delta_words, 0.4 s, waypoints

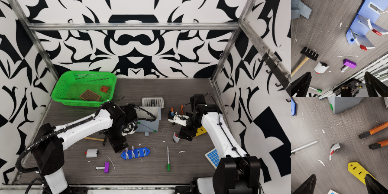R 202 750 378, -19 97 18, 40 -9 91, 78. L -141 774 314, -14 99 -8, 57 1 -82, 87. Camera 884, 1 79 62, 100 -1 0

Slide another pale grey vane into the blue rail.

R left 15 down 18 away 2 tipnear 1 ccw 29 tipright 9 open 1 L left 65 up 5 away 1 tipaway 4 ccw 28 tipright 4 open 1
